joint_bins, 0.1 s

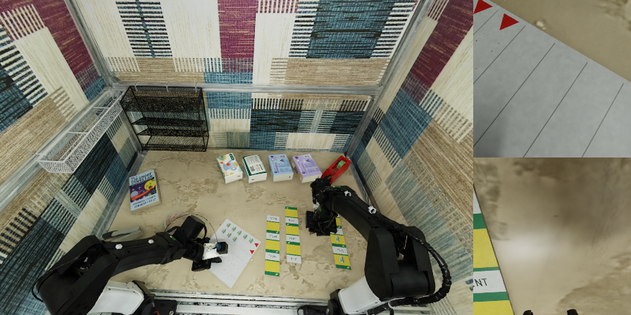R joints 6 89 59 -60 0 16, 256 -278 58, -3 1 -100, -19 -98 0, 23. L joints -35 78 24 -8 32 47, 159 83 16, 0 -66 -75, -100 0 -1, 0. Camera -102 -1 834, 69 3 -72, 3 -100 -1

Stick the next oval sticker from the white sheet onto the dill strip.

138 130 130 128 128 142 62 128 128 128 128 128 128 0
